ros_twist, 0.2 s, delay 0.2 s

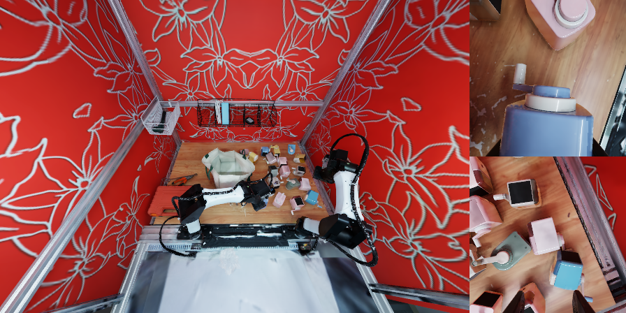R 245 -412 218, 37 -16 -91, -40 -92 0, 41. L 144 -77 97, 14 -42 -90, -94 -35 1, 58. Camera -149 80 879, 64 -1 -77, -1 -100 1

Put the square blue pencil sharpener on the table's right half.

right_twist: {linear: {x: 0.000, y: 0.000, z: 0.000}, angular: {x: 0.00, y: 0.00, z: 0.00}}
right_gripper: {position: 0.041}
left_twist: {linear: {x: -0.004, y: 0.002, z: -0.065}, angular: {x: 0.00, y: 0.02, z: 0.00}}
left_gripper: {position: 0.018}
